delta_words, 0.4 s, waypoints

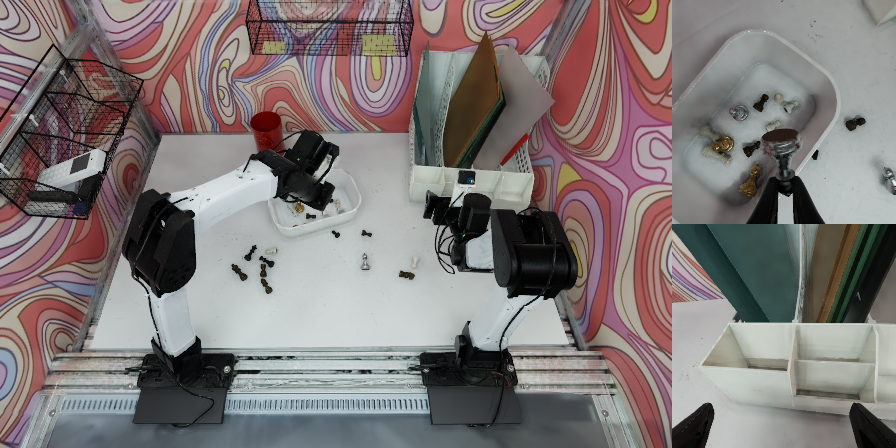R 277 782 610, -6 32 94, 99 11 3, 90. L -43 734 571, 28 86 43, 84 -1 -54, 12. Camera 879, -1 83 56, 100 1 0

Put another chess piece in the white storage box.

R right 0 L right 14 down 70 away 84 tipaway 2 cw 20 tipright 1 close 12
